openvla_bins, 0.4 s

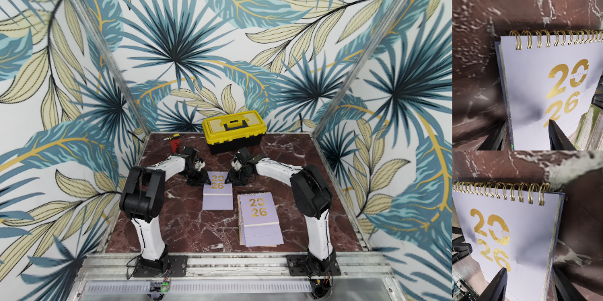R 20 173 846, -56 53 64, 83 33 45, 49. L -107 176 843, 49 55 67, 87 -31 -39, 47. Camera 797, 1 -62 -78

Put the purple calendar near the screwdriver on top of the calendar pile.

122 126 128 127 130 128 133 134 128 128 128 128 128 128
